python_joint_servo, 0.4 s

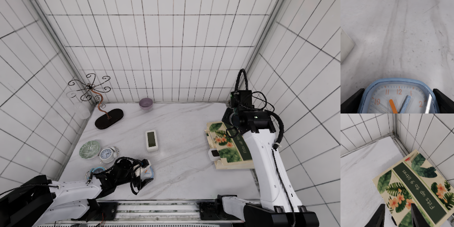R joints 1 76 90 -64 21 23, 329 -363 315, 60 -35 -72, -50 -86 0, 36. L joints -47 73 10 24 11 9, 176 66 30, 37 -69 -62, -88 -48 1, 91. Camera -54 -59 800, 65 0 -76, 0 -100 0
right.servo_j([0.011, 1.324, 1.571, -1.117, 0.361, 0.404])
right.gripper.move(0.036)
left.servo_j([-0.820, 1.279, 0.179, 0.413, 0.190, 0.155])
left.gripper.move(0.091)

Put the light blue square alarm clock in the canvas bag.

left.servo_j([-0.795, 1.275, 0.095, 0.477, 0.206, 0.173])
left.gripper.move(0.093)
